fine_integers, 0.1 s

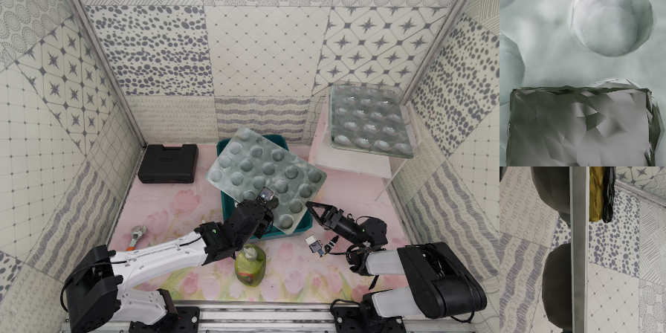R 282 -137 206, 56 82 12, -39 13 91, 4. L 273 18 202, 77 -40 -49, -54 -82 -17, 51. Camera -119 55 884, 64 0 -77, 0 -100 0
28153,-13731,20568,1681,17024,16918,359,27315,1753,20234,24473,-8688,14986,5092

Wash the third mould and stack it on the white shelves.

27938,-13691,21459,1334,16639,16942,0,25911,-381,19820,24691,-8207,15128,4659
